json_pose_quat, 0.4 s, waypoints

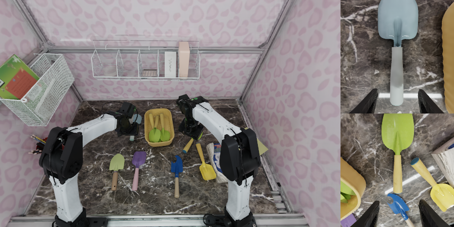R 366 -163 123, 6 -5 -100, -55 -84 1, 57. L 441 159 52, 34 -1 -94, -2 -100 1, 57. Camera -45 -59 803, 64 -1 -77, -1 -100 0
{"right": {"position": [0.366, -0.163, 0.123], "rotation": [0.016, 0.958, -0.284, 0.034], "gripper": 0.057}, "left": {"position": [0.441, 0.159, 0.052], "rotation": [0.005, 0.985, -0.009, 0.174], "gripper": 0.057}}

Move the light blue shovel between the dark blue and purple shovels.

{"left": {"position": [0.436, 0.161, 0.012], "rotation": [0.002, 0.986, -0.006, 0.169]}}
